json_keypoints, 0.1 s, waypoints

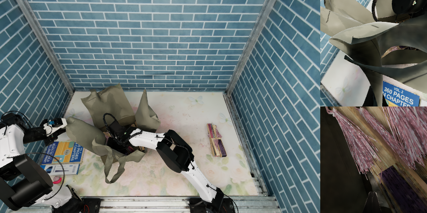R 260 202 29, -1 60 -80, 0 -80 -60, 0. L 282 364 218, 57 -59 -57, -82 -42 -38, 5. Camera -132 -58 880, 64 -1 -77, -1 -100 1
{"right": {"points": [261.4, 129.3, 124.3, 260.0, 209.8, 34.8, 260.0, 193.9, 22.7]}, "left": {"points": [213.8, 434.5, 287.1, 271.3, 358.3, 213.4, 292.0, 368.8, 222.9]}}

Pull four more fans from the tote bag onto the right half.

{"right": {"points": [265.1, 142.1, 107.4, 264.9, 221.7, 17.0, 264.8, 205.1, 4.7]}, "left": {"points": [214.1, 434.6, 286.5, 272.9, 358.3, 214.0, 291.9, 368.0, 222.8]}}
